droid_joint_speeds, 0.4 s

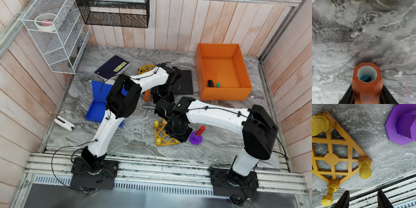R joints 62 98 71 -64 0 90, 142 -45 81, -2 -2 -100, -48 -87 2, 39. L joints -38 135 111 -73 8 -48, 320 23 24, -18 -2 -98, 18 -98 -1, 29. Camera -186 33 894, 52 3 -85, 7 -100 1

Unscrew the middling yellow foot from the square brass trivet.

[0.01, 0.00, 0.00, 0.00, 0.01, 0.01, 0.57, 0.00, 0.00, 0.00, 0.00, 0.00, 0.00, 0.79]
